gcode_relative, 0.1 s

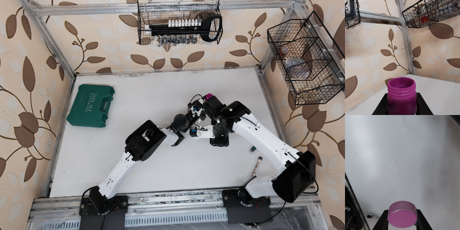R 208 -176 162, 6 4 -100, 99 -12 5, 34. L 422 -178 152, 63 -72 30, -70 -69 -17, 32. Camera -126 13 964, 50 -2 -86, -5 -100 -1

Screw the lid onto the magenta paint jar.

T1 G91 G1 X7.0 Y-11.1 Z5.4 A0.0 B0.0 C0.0 S0.0
T2 G91 G1 X-10.4 Y-8.8 Z-0.2 A0.0 B0.0 C-1.3 S0.0
